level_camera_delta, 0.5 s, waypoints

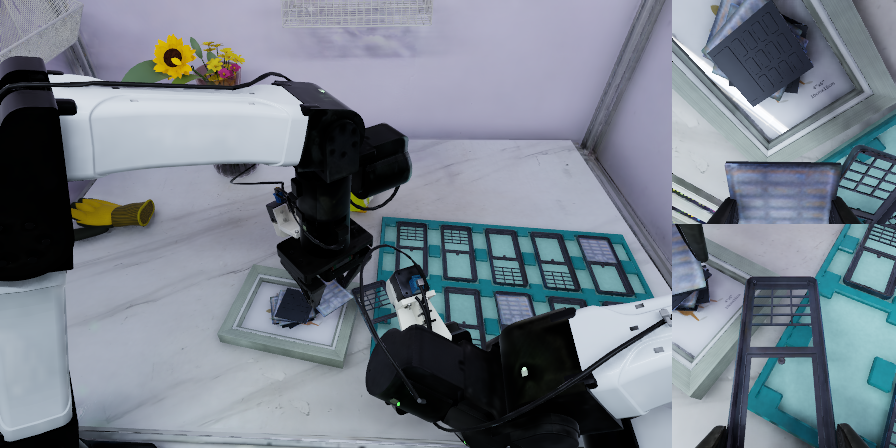R 74 485 289, -25 63 73, 94 -1 33, 54. L -23 448 354, -2 100 -2, 78 3 62, 47. Camera 558, -2 68 73, 100 2 0

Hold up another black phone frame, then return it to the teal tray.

R475493489501475502486 L500500500500500500497
